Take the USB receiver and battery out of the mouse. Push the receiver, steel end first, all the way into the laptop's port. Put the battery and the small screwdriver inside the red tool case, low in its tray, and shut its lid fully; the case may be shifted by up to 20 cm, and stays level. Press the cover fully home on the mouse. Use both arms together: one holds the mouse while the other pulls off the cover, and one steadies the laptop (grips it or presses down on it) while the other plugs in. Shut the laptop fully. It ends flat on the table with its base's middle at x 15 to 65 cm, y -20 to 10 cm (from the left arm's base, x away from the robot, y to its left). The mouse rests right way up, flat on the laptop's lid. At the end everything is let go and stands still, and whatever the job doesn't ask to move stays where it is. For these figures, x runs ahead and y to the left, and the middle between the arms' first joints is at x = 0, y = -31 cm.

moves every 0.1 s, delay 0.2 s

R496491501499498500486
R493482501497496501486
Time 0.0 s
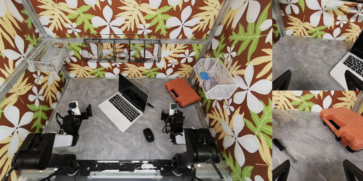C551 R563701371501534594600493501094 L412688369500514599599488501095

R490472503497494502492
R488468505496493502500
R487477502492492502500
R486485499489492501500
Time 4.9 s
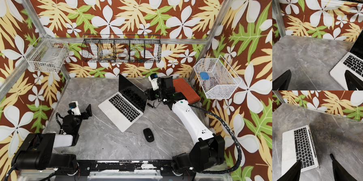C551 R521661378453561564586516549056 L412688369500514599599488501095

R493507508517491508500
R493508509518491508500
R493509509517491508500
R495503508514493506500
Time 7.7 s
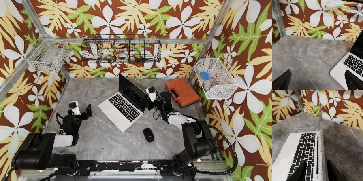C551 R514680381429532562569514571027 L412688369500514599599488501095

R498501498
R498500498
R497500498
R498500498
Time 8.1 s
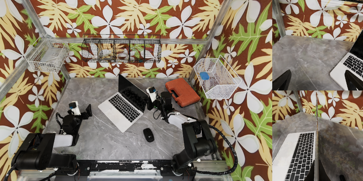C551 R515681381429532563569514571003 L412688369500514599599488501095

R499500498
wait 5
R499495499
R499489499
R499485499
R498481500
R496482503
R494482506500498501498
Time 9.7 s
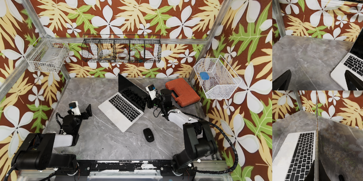C551 R514679383429536561569514571003 L412688369500514599599488501095

R478487523503493503498
R477487523503493503498
R476487522504492503498
R476486522504492503498
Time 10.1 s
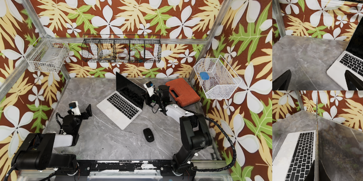C551 R511679389427536558566515574003 L412688369500514599599488501095

R475486522504492503498
R475486522504492503498
R474486521504492504498
R474485521504492504498
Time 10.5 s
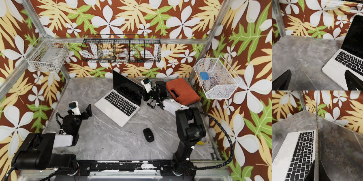C551 R506679396424537553562515577003 L412688369500514599599488501095

R473485520504492504498
R472484520504491504498
R472484520504491503498
R472484520504491503498
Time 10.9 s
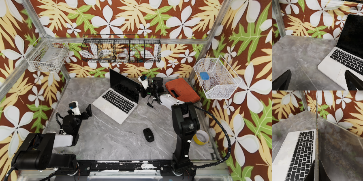C551 R501680403421537549557516580003 L412688369500514599599488501095

R473484519505491504498
R473484518505492504498
R478484512505493504498
R479485510505494504498
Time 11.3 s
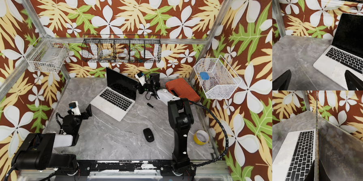C551 R496680410418537544552517584003 L412688369500514599599488501095

R480486509505494504498
R481486507505494504498
R483489505505495504498
R486491502504496503498
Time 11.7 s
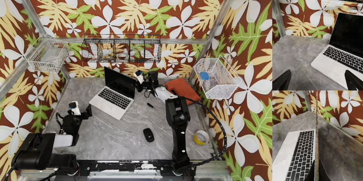C551 R493681414417537541550517585003 L412688369500514599599488501095

R486493501505496503498
R486496501505496503498
R486499501505496503498
R486502501505496503498
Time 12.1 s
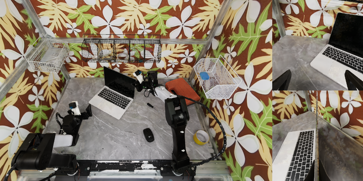C551 R493681414416536541549517586003 L412688369500514599599488501095

R486502501505496503498
R486502501505496503498
R486502501504496503498
R486502501504496503498
R488502500504497503498
R489502500503498502498
R490502499503498501498
R492502498
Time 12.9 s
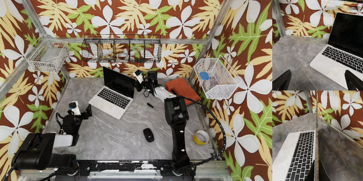C551 R492681415415533540547517587003 L412688369500514599599488501095

R493502498
R495502498
R496502498
R497502498
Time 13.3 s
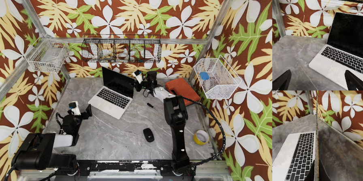C551 R490681415414531540546516587003 L412688369500514599599488501095

R498502498
R497503498
R498502498500500499540 L501501500496500500491
R499501499500500499540 L501501500492500501491
R502500500500501499540 L501500500489500501494
R513496506500504498539 L501500501487500501500
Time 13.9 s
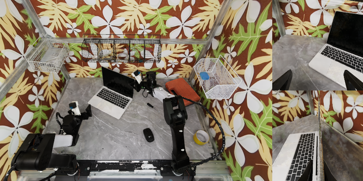C551 R487681414413531538544516589028 L412689368500516599599488502089

R514492503501508495532 L502507501484501502500
R512488499501511491514 L502513499482501502500
R509484492501514487500 L503514498482501502500
R506473488503516485500 L503511497482501502500
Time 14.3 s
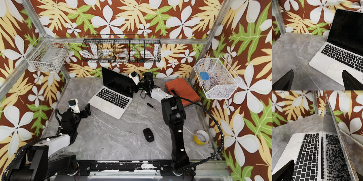C551 R484683412412532535541516590080 L412686369500524597599489502086

R507463487505517484500 L503508498483501503500
R509462487506517484500 L503506498484501503500
R505468482504514485500 L502506497484501503500
R502474477502512486500 L502506496484501503500
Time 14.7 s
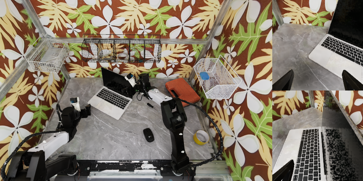C551 R480682407420543542551510585080 L413688369501539592599490503086

R502481474500510487500 L501504496484500503500
R503485472499508489500 L502503496485501503500
R503488469498507490500 L501504496485500503500
R502490468498506491500 L501506495484500503500
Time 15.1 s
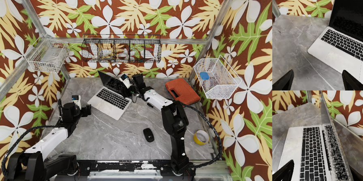C551 R475678399429552547557503582080 L414689368502552586600491503086

R501494465497506490500 L501507493482501504500
R500498463495506490500 L501506490482501504500
R506495474496506493500 L500505491486500503500
R507499474495506493500 L501506487485501503500
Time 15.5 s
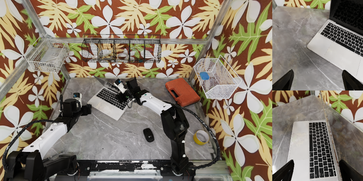C551 R470680388434559546557499582080 L415689368502563578600493503086

R508504474494507492500 L502506484483501503500
R511502479495507493500 L502503487486501503500
R509508475493506491500 L503501483484501503500
R509512475493507490500 L503503477481500503500
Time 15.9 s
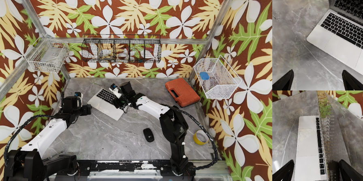C551 R465684379437564544556499583080 L415689365502573569600494503086

R513508482494507491500 L502503481484500502500
R513517481493507490500 L502503477482500502500
R514526482491507488500 L502504473480500502500
R516523488492507489500 L502502477483500502500
